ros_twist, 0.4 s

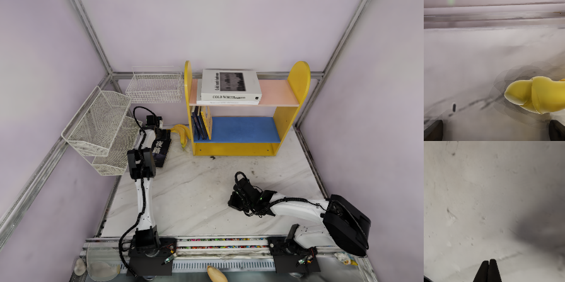R 180 -44 44, 28 49 -83, -18 -82 -54, 0. L 640 370 14, 58 -2 -82, -3 -100 0, 91. Camera -117 50 893, 63 -1 -78, -1 -100 0

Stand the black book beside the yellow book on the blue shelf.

right_twist: {linear: {x: 0.000, y: 0.000, z: 0.000}, angular: {x: 0.00, y: 0.00, z: 0.00}}
right_gripper: {position: 0.000}
left_twist: {linear: {x: -0.107, y: 0.008, z: -0.037}, angular: {x: -0.02, y: 0.29, z: 0.07}}
left_gripper: {position: 0.091}
